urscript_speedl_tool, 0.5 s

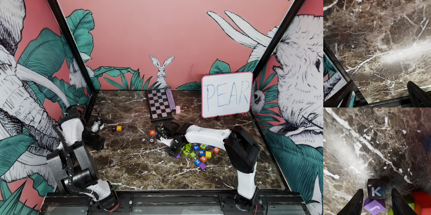R 75 838 373, -14 99 8, 50 0 87, 47. L -340 763 369, 3 100 8, 94 0 -34, 92. Camera 863, 1 77 64, 100 -2 0

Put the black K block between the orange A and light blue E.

speedl(in_tool([-0.001, -0.001, 0.002, -0.01, 0.00, 0.00]), a=5) # right
rq_move(132) # right
speedl(in_tool([0.000, 0.000, 0.000, 0.00, 0.00, 0.00]), a=5) # left
rq_move(0) # left
